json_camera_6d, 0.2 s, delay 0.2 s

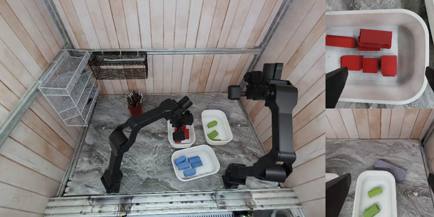R 372 -78 711, -3 -14 99, 100 -2 2, 86. L 100 117 860, 29 52 80, 2 84 -55, 86. Camera 875, 0 -64 -77
{"right": {"position": [0.372, -0.078, 0.711], "rotation": [-0.021, -0.990, -0.143, 0.999, -0.024, 0.023], "gripper": 0.086}, "left": {"position": [0.100, 0.117, 0.860], "rotation": [0.956, -0.179, -0.234, 0.022, 0.835, -0.549], "gripper": 0.086}}

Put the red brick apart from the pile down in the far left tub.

{"right": {"position": [0.372, -0.078, 0.711], "rotation": [-0.021, -0.989, -0.144, 0.999, -0.024, 0.022], "gripper": 0.086}, "left": {"position": [0.090, 0.114, 0.844], "rotation": [0.958, -0.175, -0.228, 0.021, 0.834, -0.551], "gripper": 0.086}}
